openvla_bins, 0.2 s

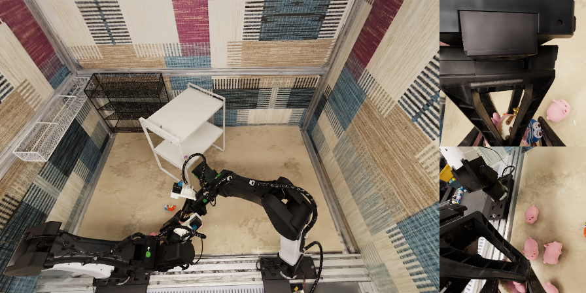R -137 261 766, -72 69 12, -16 -32 93, 27. L -132 271 764, 22 -40 89, 67 73 16, 51. Camera 898, -1 -63 -78

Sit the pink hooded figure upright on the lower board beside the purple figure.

128 128 128 128 128 128 54 128 128 128 128 127 129 122
